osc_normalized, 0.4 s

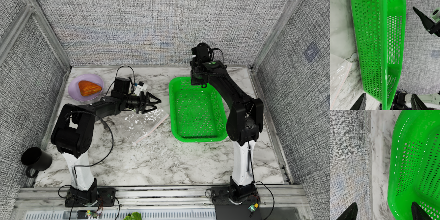R 549 -164 168, 62 2 -78, -78 -6 -62, 67. L 390 32 129, 10 -93 -34, -1 -35 94, 56. Camera -106 13 894, 52 -2 -85, -2 -100 2

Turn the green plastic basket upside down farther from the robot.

[0.014, 0.002, -0.034, -0.003, -0.002, 0.002, -0.45, 0.010, -0.078, -0.157, -0.014, 0.016, -0.006, -0.20]
